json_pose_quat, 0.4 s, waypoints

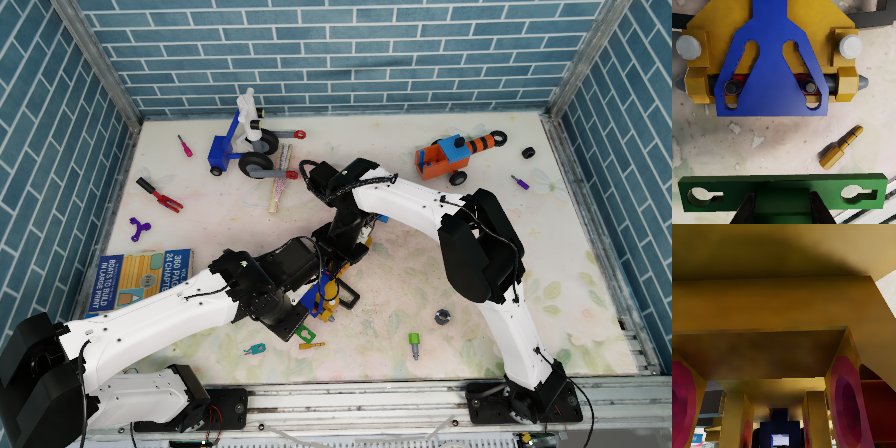R 253 49 48, -36 31 -88, -65 -76 0, 20. L 148 128 79, 13 -11 -99, -63 -77 0, 31. Camera -100 31 833, 51 0 -86, -2 -100 -1
{"right": {"position": [0.253, 0.049, 0.048], "rotation": [0.085, -0.910, 0.334, 0.229], "gripper": 0.020}, "left": {"position": [0.148, 0.128, 0.079], "rotation": [0.029, 0.938, -0.336, 0.078], "gripper": 0.031}}

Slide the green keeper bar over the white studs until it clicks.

{"right": {"position": [0.252, 0.049, 0.047], "rotation": [0.084, -0.911, 0.332, 0.231], "gripper": 0.007}, "left": {"rotation": [0.029, 0.938, -0.336, 0.077], "gripper": 0.016}}
